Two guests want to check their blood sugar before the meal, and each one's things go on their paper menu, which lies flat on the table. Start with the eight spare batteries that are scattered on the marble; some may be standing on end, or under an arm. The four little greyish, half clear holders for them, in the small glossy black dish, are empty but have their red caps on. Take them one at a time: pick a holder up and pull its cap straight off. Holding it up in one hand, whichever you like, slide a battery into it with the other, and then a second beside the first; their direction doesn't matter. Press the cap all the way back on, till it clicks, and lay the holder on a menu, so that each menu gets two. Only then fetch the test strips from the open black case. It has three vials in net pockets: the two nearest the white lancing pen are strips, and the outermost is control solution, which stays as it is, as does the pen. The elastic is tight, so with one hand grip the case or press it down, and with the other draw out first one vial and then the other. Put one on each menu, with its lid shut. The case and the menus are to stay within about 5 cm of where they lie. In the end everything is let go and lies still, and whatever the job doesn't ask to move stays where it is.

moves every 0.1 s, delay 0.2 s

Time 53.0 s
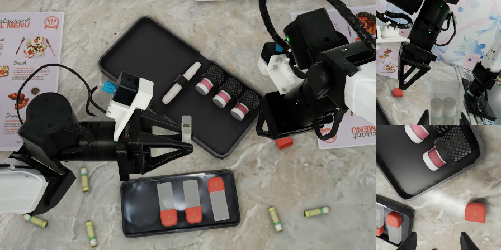C569 R539697324482598495593519532042 L503668309600501499499457410025

R520503497492492482500
R511497501497495490500
R505496504500496495500
R501496507501497497500
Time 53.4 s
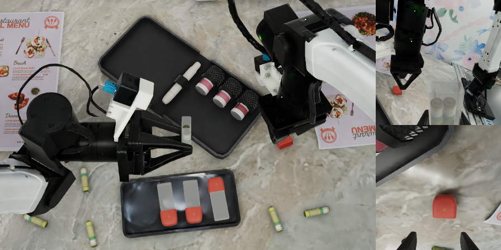C569 R546702322505598480593503537042 L503669309600501499499456410025

R498497508502497498500
R498498509502498499500
R498499507
R499500504
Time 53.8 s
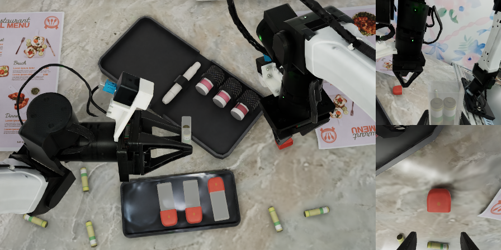C569 R547701323507598480592501538042 L503669309600501499499456410025

hold
hold
hold
hold
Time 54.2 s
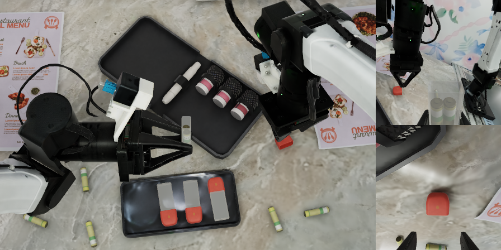C569 R546701324508598481592500539042 L503668309600501499499457410025

hold
R499502501
R498503502
R497507503500501500500
R496511505
R497516504501502500500
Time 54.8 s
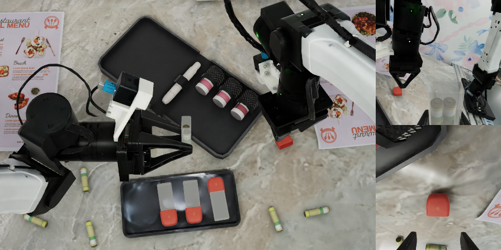C569 R546701324508598480592500539042 L503668309600500499499457410025

R498519504502503500500
R499522501502503501500
R501525496
R501523496
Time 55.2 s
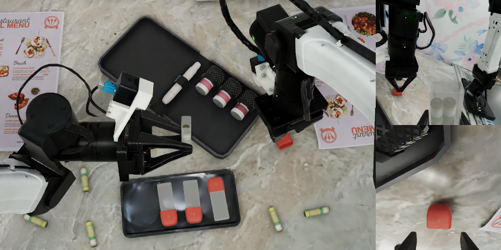C569 R546706325508598480592500540042 L503668309600500499499457410025

R501518498
R500512501502502501500
R500508501502502500500
R500506500
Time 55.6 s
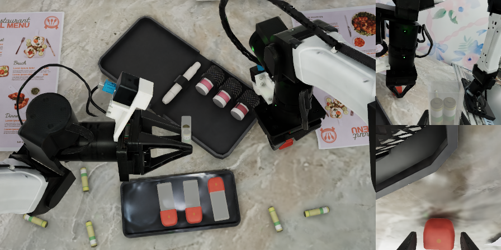C569 R546711323508598480592500540042 L503668309600501499499457410025

R500505498
R501505498
R501505497
R501504498
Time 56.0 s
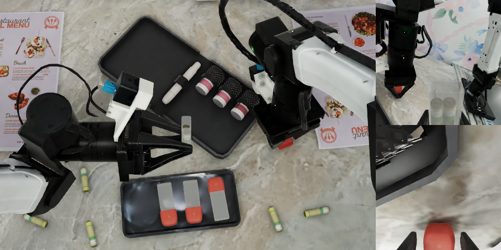C569 R546711324508598481592500540042 L503668309600501499499457410025

R501502499
hold
hold
hold
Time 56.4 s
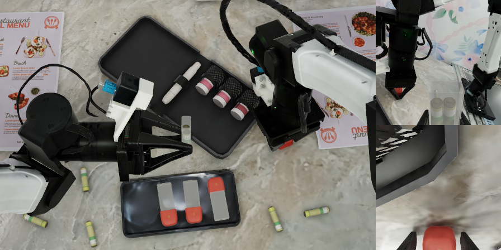C569 R546712323508598481592500538042 L503668309600501499499457410025

hold
R500500500500500500460
R500499500500500500460
R500499500500500500473
